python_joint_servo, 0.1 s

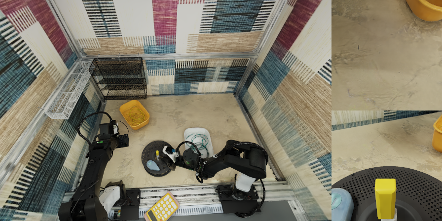R joints 66 101 26 61 0 -1, 182 83 106, 41 88 -25, 91 -42 0, 35. L joints 5 58 42 -39 0 0, 270 332 139, 55 6 -83, 10 -100 -1, 92. Camera -117 59 869, 63 -1 -78, -4 -100 -2
right.servo_j([1.145, 1.764, 0.457, 1.069, 0.000, -0.015])
right.gripper.move(0.035)
left.servo_j([0.095, 1.014, 0.730, -0.684, 0.003, 0.004])
left.gripper.move(0.092)

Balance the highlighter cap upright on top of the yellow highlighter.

right.servo_j([1.144, 1.587, 0.377, 0.970, -0.002, -0.013])
right.gripper.move(0.036)
